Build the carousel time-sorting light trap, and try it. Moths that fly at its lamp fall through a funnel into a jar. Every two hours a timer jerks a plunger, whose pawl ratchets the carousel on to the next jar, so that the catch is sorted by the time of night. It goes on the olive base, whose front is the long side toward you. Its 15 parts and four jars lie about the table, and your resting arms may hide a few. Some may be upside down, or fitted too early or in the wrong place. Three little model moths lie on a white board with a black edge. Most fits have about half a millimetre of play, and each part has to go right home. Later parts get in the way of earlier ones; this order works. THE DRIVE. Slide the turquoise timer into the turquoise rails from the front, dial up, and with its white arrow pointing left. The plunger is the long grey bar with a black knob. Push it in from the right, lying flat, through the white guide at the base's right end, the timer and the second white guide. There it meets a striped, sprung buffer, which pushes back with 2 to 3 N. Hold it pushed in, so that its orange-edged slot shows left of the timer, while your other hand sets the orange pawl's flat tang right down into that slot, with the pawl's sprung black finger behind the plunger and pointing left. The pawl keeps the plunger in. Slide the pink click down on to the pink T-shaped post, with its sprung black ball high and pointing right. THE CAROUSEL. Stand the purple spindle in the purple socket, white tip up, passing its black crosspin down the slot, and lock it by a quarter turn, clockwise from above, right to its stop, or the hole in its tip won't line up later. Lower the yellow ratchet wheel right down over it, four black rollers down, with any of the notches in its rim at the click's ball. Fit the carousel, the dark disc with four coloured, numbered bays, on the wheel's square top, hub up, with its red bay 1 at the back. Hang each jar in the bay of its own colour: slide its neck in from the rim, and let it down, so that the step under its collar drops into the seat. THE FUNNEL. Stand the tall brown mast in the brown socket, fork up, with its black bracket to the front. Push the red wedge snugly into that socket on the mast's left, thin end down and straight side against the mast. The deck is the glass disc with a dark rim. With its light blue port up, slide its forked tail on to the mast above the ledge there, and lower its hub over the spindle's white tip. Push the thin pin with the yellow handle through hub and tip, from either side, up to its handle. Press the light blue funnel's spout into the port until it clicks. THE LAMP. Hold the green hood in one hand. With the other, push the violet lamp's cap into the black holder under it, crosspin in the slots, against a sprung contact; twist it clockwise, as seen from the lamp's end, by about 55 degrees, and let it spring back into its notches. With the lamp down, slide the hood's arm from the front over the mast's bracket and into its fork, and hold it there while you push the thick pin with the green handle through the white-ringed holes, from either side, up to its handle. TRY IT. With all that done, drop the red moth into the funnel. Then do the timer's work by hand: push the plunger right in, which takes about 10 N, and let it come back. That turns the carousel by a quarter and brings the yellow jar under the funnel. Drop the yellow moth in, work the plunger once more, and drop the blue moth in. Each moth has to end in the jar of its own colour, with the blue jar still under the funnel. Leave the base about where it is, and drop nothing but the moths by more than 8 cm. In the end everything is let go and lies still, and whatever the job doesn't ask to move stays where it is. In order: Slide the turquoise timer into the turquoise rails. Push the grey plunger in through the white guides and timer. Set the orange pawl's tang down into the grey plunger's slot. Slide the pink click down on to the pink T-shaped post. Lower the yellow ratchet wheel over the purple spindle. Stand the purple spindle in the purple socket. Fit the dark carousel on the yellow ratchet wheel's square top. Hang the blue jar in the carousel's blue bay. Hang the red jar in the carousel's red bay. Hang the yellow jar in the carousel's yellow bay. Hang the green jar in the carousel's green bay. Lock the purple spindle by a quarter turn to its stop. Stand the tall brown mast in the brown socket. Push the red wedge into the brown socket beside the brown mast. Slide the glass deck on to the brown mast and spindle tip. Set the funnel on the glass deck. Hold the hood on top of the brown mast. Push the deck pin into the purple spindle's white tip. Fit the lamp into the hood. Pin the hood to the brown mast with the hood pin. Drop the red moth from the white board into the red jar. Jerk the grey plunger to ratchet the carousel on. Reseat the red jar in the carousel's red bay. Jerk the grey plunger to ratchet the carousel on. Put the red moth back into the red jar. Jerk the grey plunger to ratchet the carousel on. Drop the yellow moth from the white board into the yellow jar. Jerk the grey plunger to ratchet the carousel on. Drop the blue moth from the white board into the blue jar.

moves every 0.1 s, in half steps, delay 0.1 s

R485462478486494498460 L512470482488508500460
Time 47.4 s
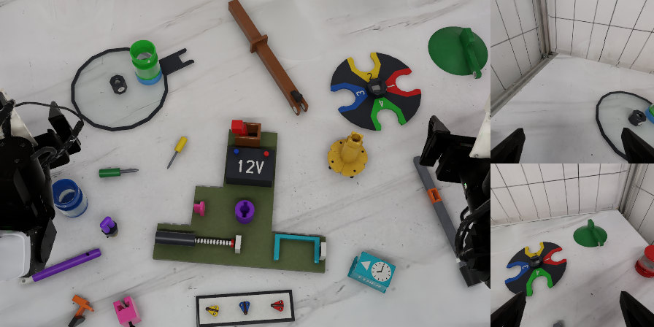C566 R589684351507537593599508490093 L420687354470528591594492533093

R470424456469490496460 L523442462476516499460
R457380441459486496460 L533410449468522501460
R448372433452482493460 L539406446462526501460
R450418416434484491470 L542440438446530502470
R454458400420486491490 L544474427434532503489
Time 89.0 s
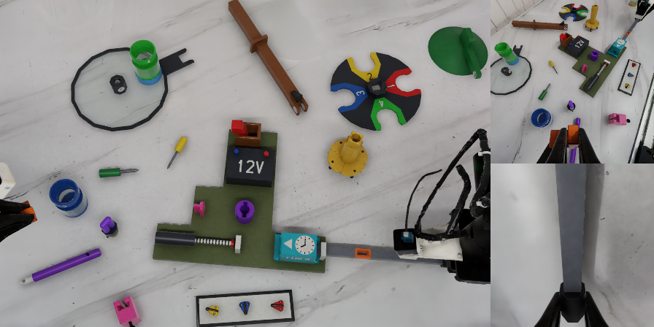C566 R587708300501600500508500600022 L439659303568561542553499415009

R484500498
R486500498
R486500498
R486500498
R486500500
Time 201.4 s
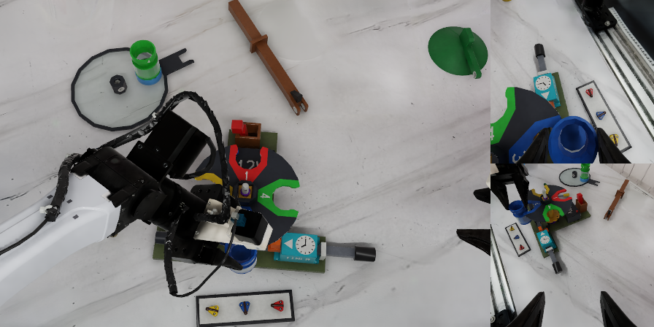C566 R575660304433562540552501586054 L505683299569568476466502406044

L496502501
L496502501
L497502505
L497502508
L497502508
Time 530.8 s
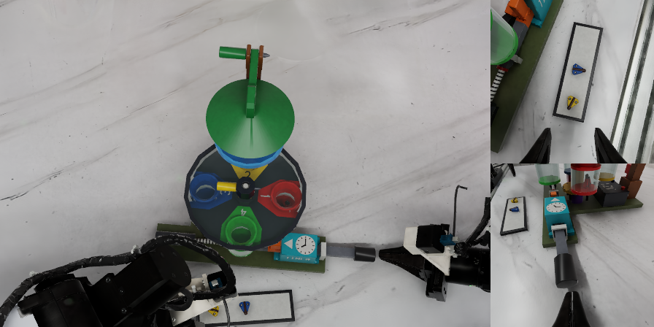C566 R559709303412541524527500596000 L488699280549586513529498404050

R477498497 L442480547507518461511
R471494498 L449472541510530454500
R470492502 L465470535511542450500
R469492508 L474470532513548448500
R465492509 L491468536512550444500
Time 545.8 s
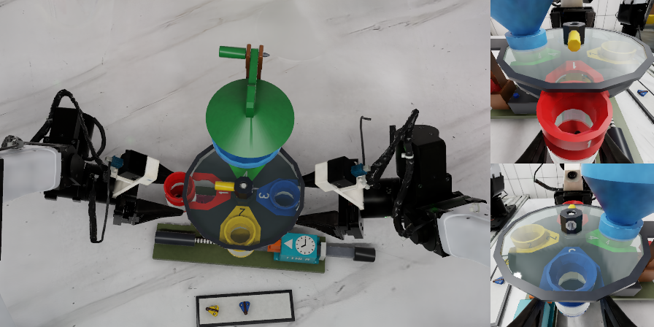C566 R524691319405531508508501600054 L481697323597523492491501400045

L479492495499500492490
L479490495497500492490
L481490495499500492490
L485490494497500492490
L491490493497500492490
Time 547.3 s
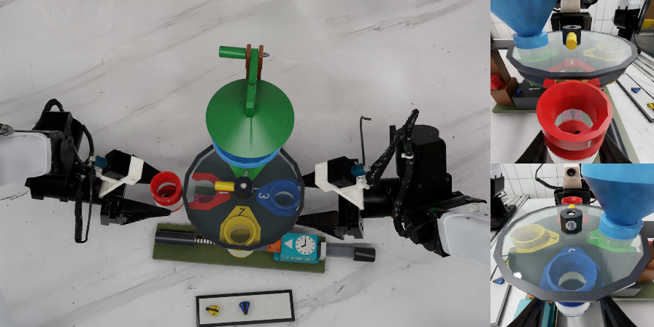C566 R524691319405531508508501600054 L477696323598519491491500400045

hold
hold
L487484506500496498490
L471468512499492496490
L464446519501488494490
L465428521501484492490
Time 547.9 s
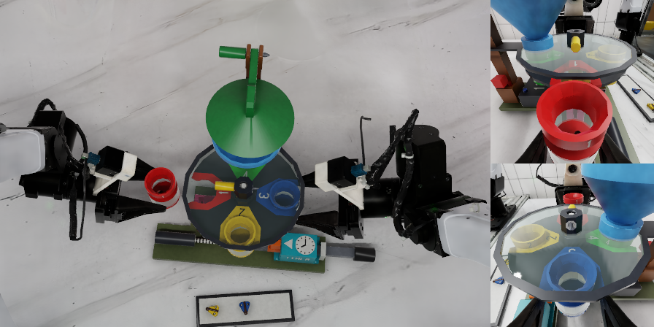C566 R524691319405531508508501600054 L473693325598518495495500400045

L470416518499484490490
L471406520501482490490
L482428515452480491490
L491456505404480489490
L500480500365480489490
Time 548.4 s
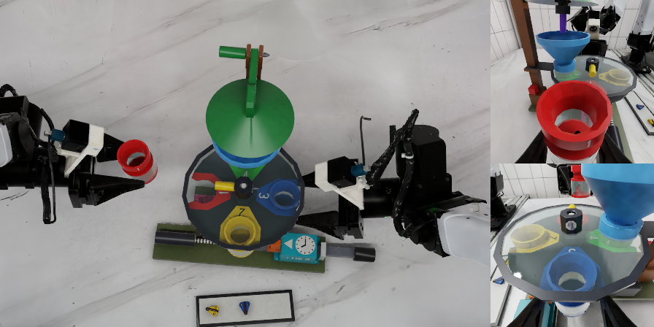C566 R524691319405531508508501600054 L468681329599512506507486401045

L502490500347480489490
L502492500339478488490
L502492502335478489490
L502494502333478489490
L502494502333478489490
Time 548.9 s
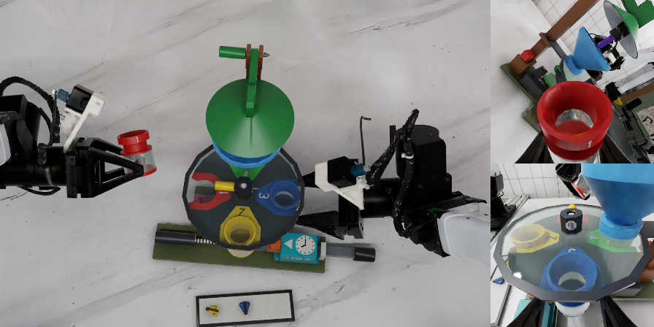C566 R524691319405531508508501600054 L468679329599512507514411456045

L502494502345480490490
L502494502357480490490
L502496502367482490490
L502496502372484492490
L502496502384484492490
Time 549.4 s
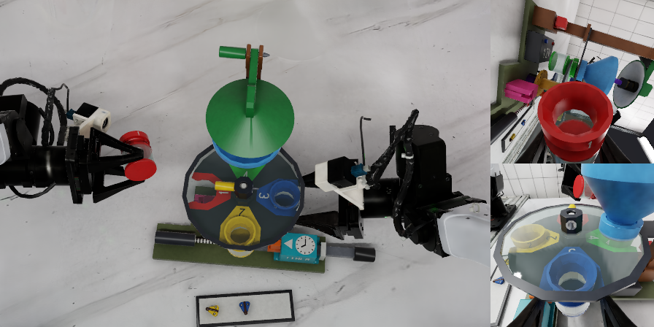C566 R524691319405531508508501600054 L468679331599513508508410542045

L502496502392486493490
L502498502398486494490
L502498500402488494490
L502498500404488493490
L502498500404488493490
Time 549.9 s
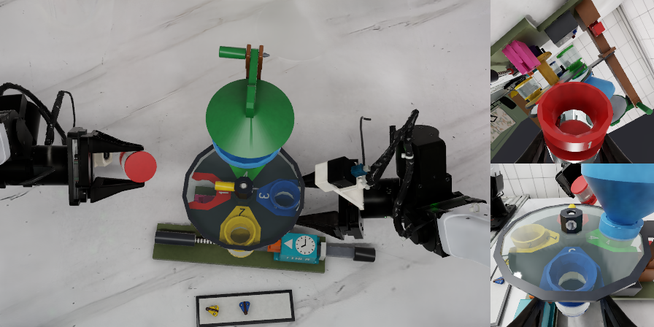C566 R524691319405531508508501600054 L468679331599514508500451587045

L502498500402488494490
L502498500400488494490
L502498500400488494490
L502498500398488494490
L502498500398488494490
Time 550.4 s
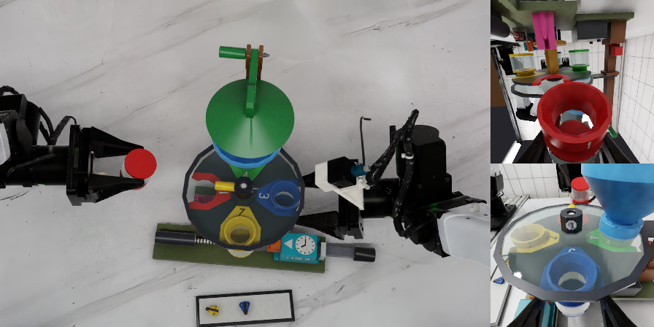C566 R524691319405531508508501600054 L468680332599515508492506599045

L502498500398488494490
L502498500425490496490
L502498500451494499490
L502500500472498500490
L502498498486498500490
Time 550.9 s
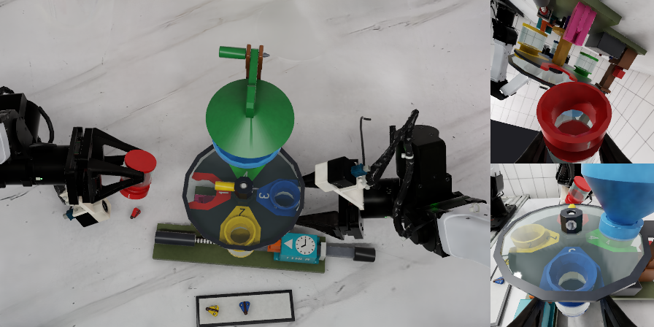C566 R524691319405531508508501600054 L467680332599515507487544589045

L502498498490500501490
L502500498492500501490
hold
hold
L502500498545506504490
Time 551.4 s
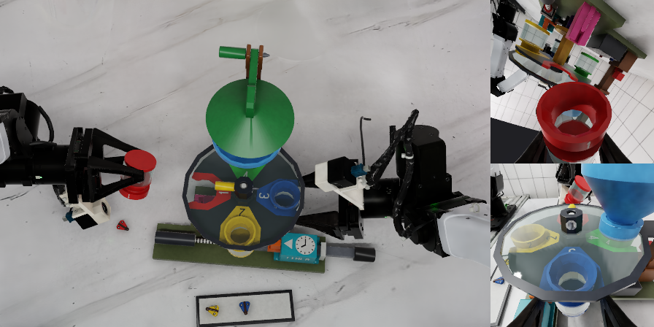C566 R524691319405531508508501600054 L467680332599515507487548587045

L502500498592512507490
L502500498631518512490
L502500498653520513490
L502500498665522513490
L502500498672524514490
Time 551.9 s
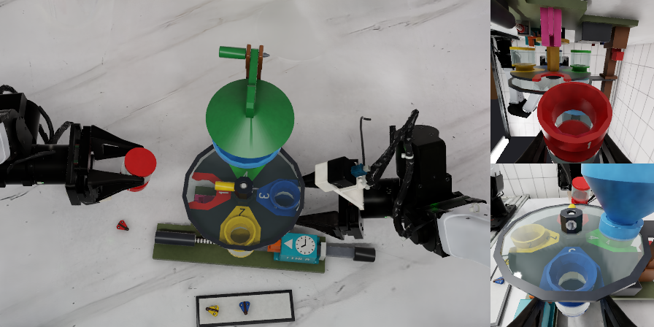C566 R524691319405531508508501600054 L468679332599515508494487599045

L502500498676524514490
L502500498678524513490
L502500500678524515490
L502500500678524515490
L502500500680524515490
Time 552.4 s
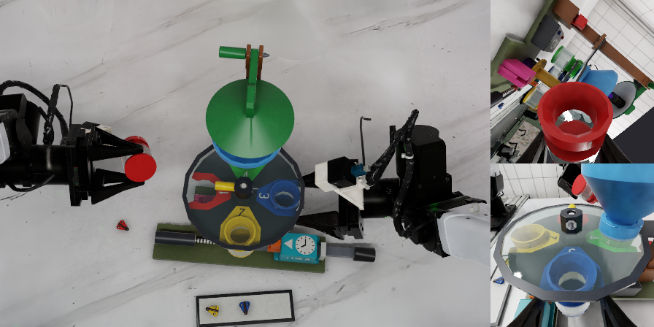C566 R524691319405531508508501600054 L468678331599513508508411544045

L500500500682524515490
L500500500684524514490
L502500500684524514490
L502500500684524514490
L500500500684524514490
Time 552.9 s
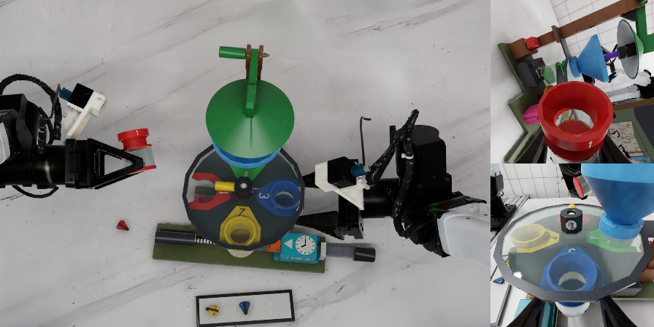C566 R524691319405531508508501600054 L468678330599511507513415448045

L500500500684524514490
L500500500684524514490
L507524493639524513490
L514548486592524511490
L519568479552524513490
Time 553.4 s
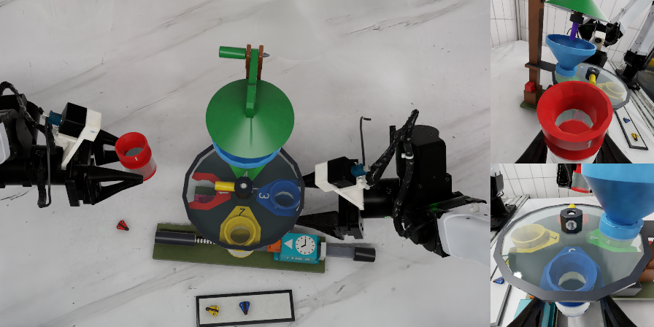C566 R524691319405531508508501600054 L468680328599511505506488401045

L521578477530522512490
L517562479522518511490
L516552484518516510490
L514546484514514510490
L514546486509512509490
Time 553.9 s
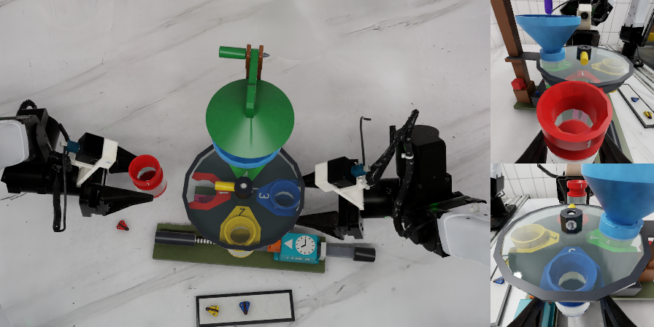C566 R524691319405531508508501600054 L471690325599515497497497400045

L512544486509512509490
L510540488509510507490
L513536490509508507490
L517530492509506505490
L519528491507506505490
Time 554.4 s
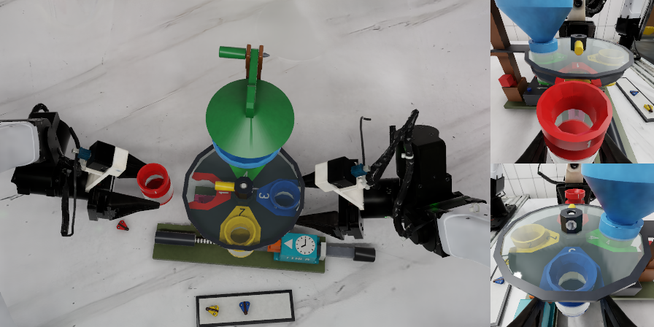C566 R524691319405531508508501600054 L473694324598517493493498400045

L519524493507504505490
L514518496507504505490
L508512497506502503490
L504506499508502503490
L502506498508502503490
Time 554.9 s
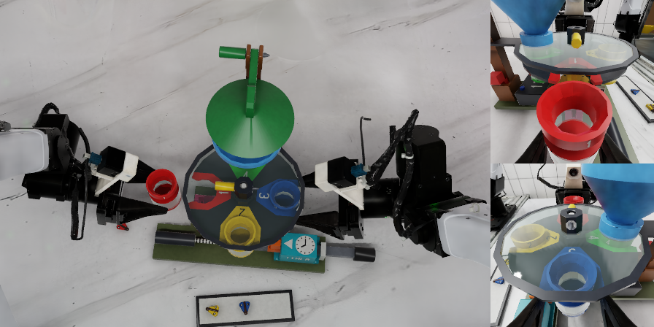C566 R524691319405531508508501600054 L475696324598517492492497400045

L502506498508502503490
L501506496508502503490
L501504496508502503490
L502502498506502503490
L502500500506502503490
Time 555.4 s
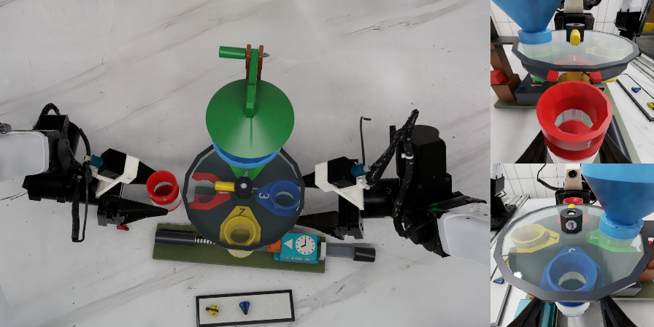C566 R524691319405531508508501600054 L475697323598518492492499400045

hold
hold
hold
hold
hold
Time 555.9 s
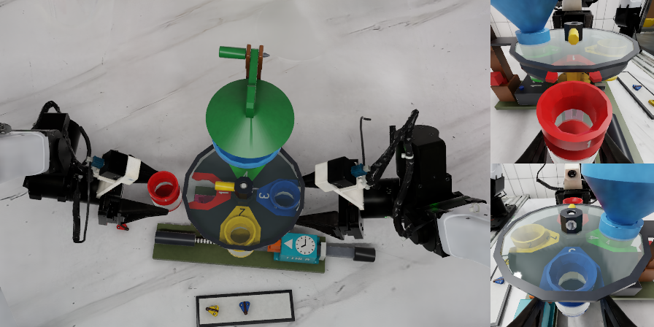C566 R524691319405531508508501600054 L476697323598520492492501400045

L502500500
L504500499498500498490
L508500499
L510500499496500499490
L512498498
L512498502
L513496504
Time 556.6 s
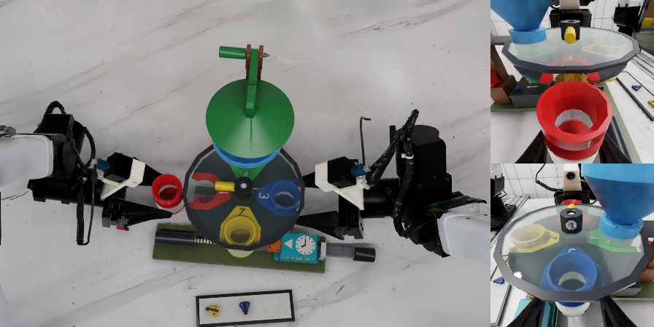C566 R524691319405531508508501600054 L478698322598520491491500400045

L515496506
L515494506
L517492506
L517490508
L515490508
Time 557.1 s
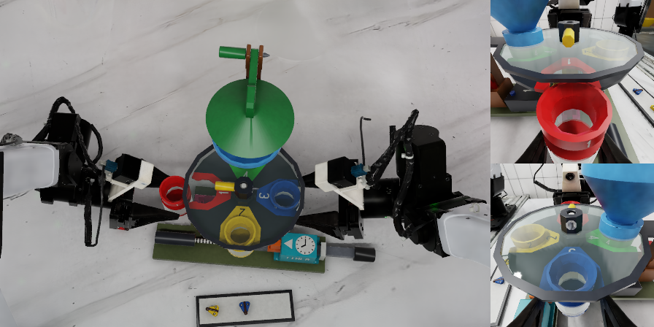C566 R524691319405531508508501600054 L481698321597520491491500400045

L515490508
L515490508
L517490508
L517492508
L515494508
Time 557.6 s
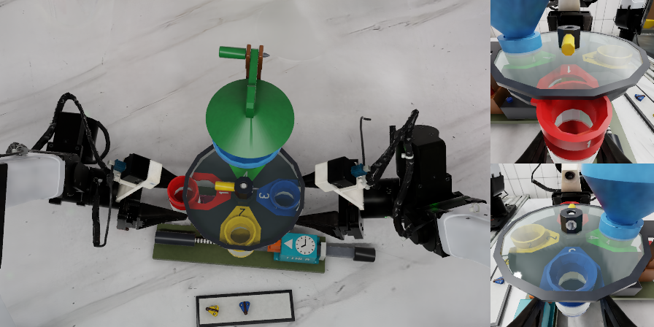C566 R524691319405531508508501600054 L484697321598520491491499400045

L515496508
L515496508
L518494510
L518494510
L518494510
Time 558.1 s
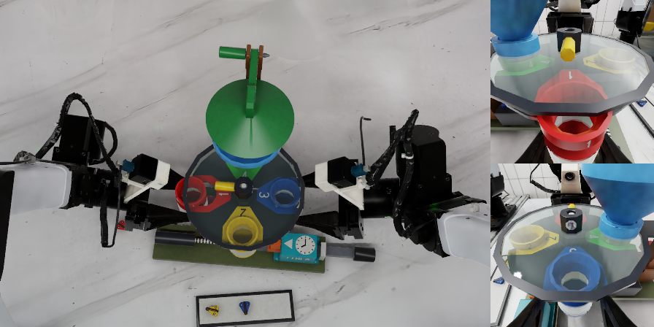C566 R524691319405531508508501600054 L487697321598519491491497400045

L517496508
L517496508
L516496510
L514494510
L511494509
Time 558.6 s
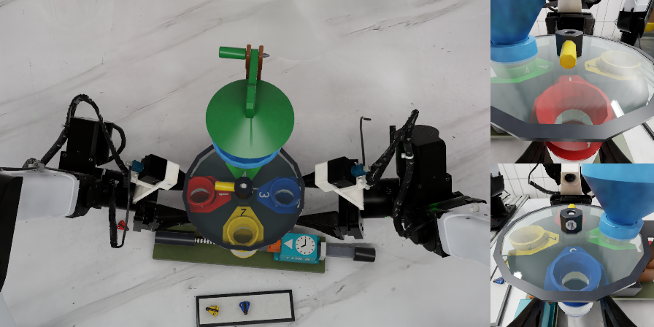C566 R524691319405531508508501600054 L490697321598519490491497400045

L507496509
L505496509
L504496512
L501498510
L501500508
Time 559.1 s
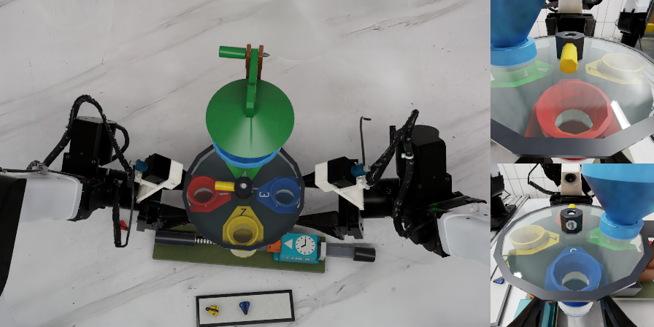C566 R524691319405531508508501600054 L490697321598519491491497400045

L501502508
L501504508
L501506506
L501510506
L501510504
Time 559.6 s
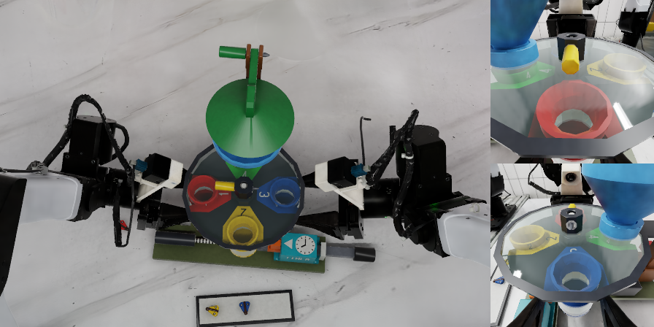C566 R524691319405531508508501600054 L491696321598519491491499400045

L501510504
L501510504
L501510504
L501510504
L500510502
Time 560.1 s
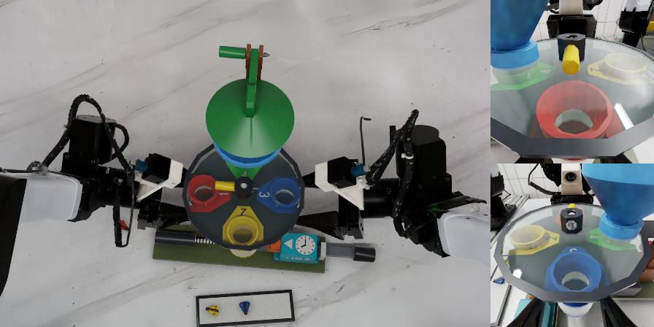C566 R524691319405531508508501600054 L491696322598519492492499400045

L500510502
L500506500
L500506500
L500504498
L500504498
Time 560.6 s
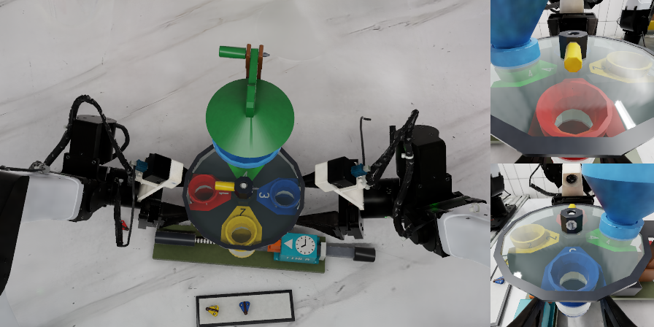C566 R524691319405531508508501600054 L491697322598519492492499400045

hold
hold
L500502498498500502515
L500502498498500502515
L500502500498500502514
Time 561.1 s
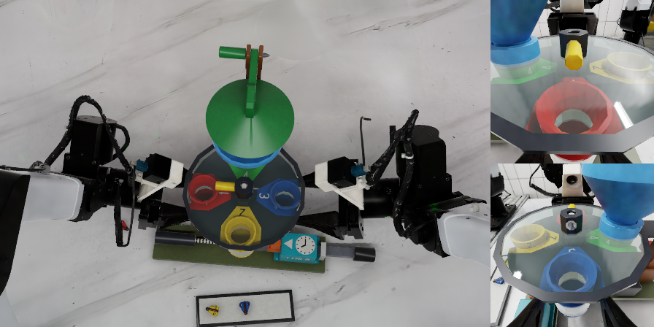C566 R524691319405531508508501600054 L491698322598519491492498400058

hold
L500496502
L501496504
L501494504
L501494504
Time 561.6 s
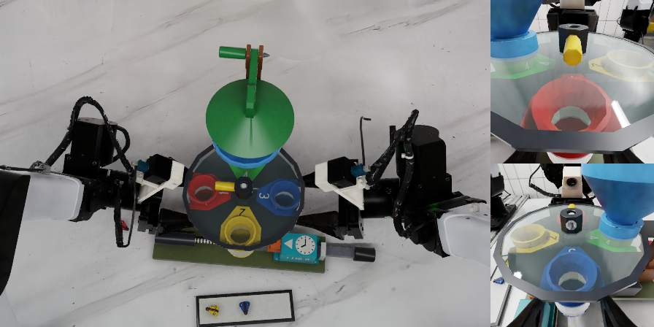C566 R524691319405531508508501600054 L490698321598520491492496400059

L501496504
L500496502
hold
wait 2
R502502500 L482498503
R506504499 L462496503
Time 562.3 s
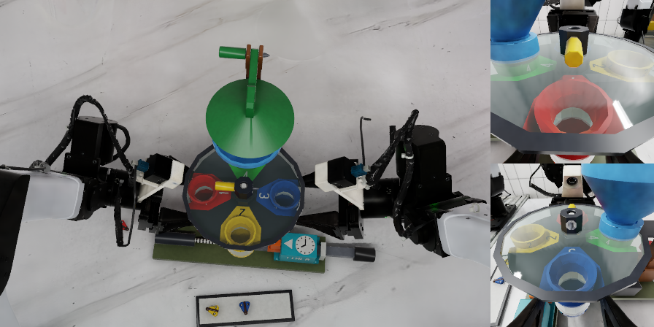C566 R524691319405531508508501600054 L491698321598520491491498400059

R514506498 L446494504
R522510497 L433492497
R543510492 L429492482493502507500
R556510484 L427492468490502518500
R568508466494498499500 L429496457488502532500
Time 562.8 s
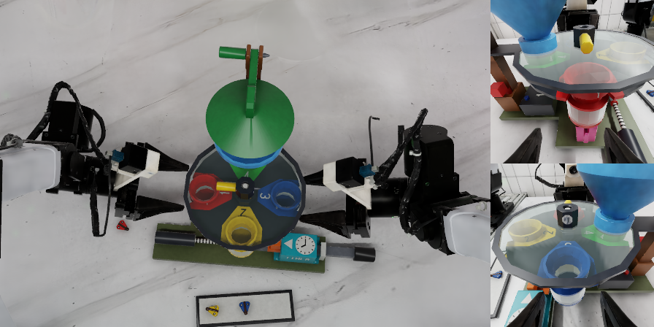C566 R530692320406532510511500599054 L479695326597524494493504400059

R568500450 L431502455490502542500
R566492438498496500500 L431500455493504549500
R565488432498496502500 L430498461497502553500
R565494430498498500500 L427500466498502555500
R565498432496500501500 L427504466496500555500
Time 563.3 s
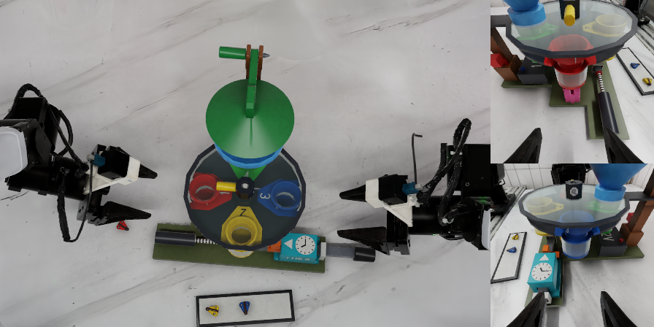C566 R545695313407535514515500599054 L467695322586550495492503400059

R562504437496502499500 L425506468494500557500
R561512443496504499500 L423506468494498557500
R559526449493508495500 L423506468496498557500
R555532458493508493500 L427504470495496553500
R535524465493504493500 L442504474494496541500
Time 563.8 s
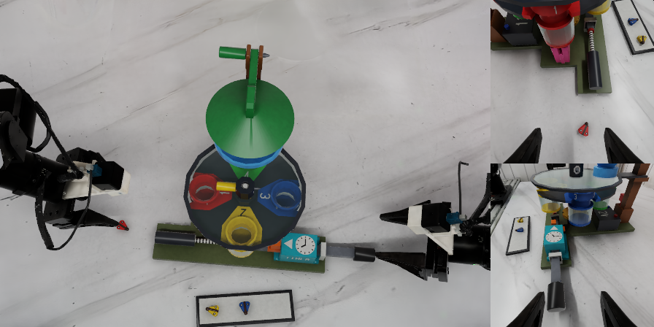C566 R560699307410537523524498597054 L454696319565576496490503401059

R518528467491502495460 L460516477492496531481
R508530469490502497460 L477524481493494523481
R506534471488504498465 L487528482494494517490
R505526479490504499485 L494524483494494513500
R496518486492502499500 L496514486495496509500
